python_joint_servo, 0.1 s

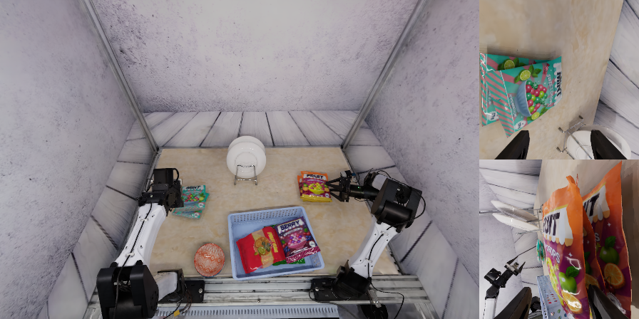R joints -30 128 87 -63 -70 -13, 404 -362 82, 41 85 -33, -16 -29 -94, 53. L joints 3 71 55 -36 -1 -91, 335 328 170, 62 4 -78, 78 5 63, 57. Camera -125 68 900, 66 0 -75, -1 -100 -1
right.servo_j([-0.523, 2.230, 1.519, -1.094, -1.217, -0.233])
right.gripper.move(0.053)
left.servo_j([0.056, 1.232, 0.962, -0.630, -0.009, -1.585])
left.gripper.move(0.057)

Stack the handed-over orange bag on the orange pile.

right.servo_j([-0.576, 2.265, 1.619, -1.316, -1.195, -0.390])
right.gripper.move(0.056)
left.gripper.move(0.058)
